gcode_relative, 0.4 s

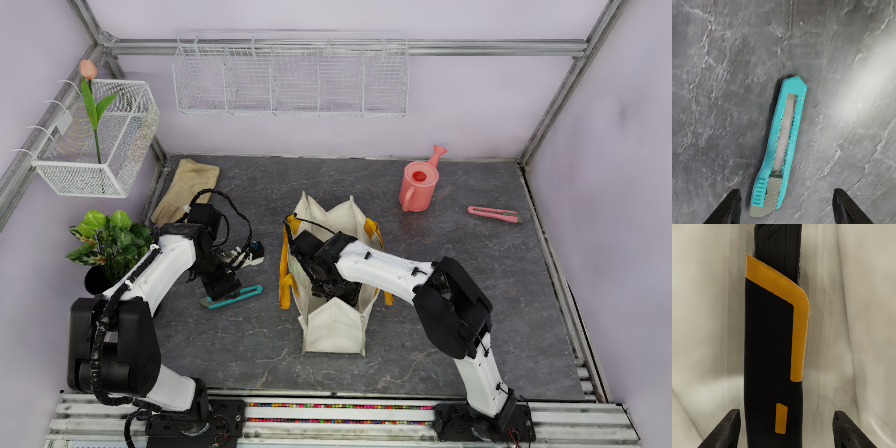R 272 7 44, 13 -5 -99, -27 -96 1, 57. L 274 264 81, 7 -14 -99, -86 -50 1, 55. Camera -106 6 921, 55 1 -83, 2 -100 0

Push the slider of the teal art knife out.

T1 G91 G1 X-0.4 Y-0.8 Z16.6 A0.1 B0.4 C0.0 S57.3
T2 G91 G1 X0.8 Y1.0 Z-11.2 A0.1 B0.1 C0.3 S55.1
